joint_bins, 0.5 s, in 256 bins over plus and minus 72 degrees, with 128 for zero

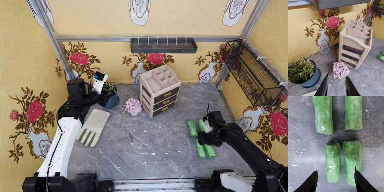R joints 5 65 39 -51 0 5, 212 -290 87, 24 1 -97, -1 -100 -1, 60. L joints 0 70 68 -23 32 14, 368 214 344, 76 -54 -35, -58 -82 0, 30. Camera -140 63 885, 65 -2 -76, -2 -100 1

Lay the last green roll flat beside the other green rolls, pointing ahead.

101 131 148 110 123 102 175 128 128 128 128 128 128 85
